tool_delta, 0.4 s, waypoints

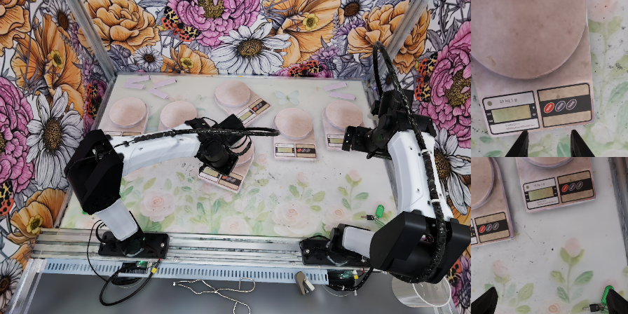R 368 651 417, 10 92 38, 97 0 -26, 92. L -40 746 406, 14 97 21, 85 -1 -53, 36. Camera 842, 0 86 51, 100 0 0

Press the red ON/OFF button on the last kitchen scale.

R500500500500500500501 L477487412500500501557
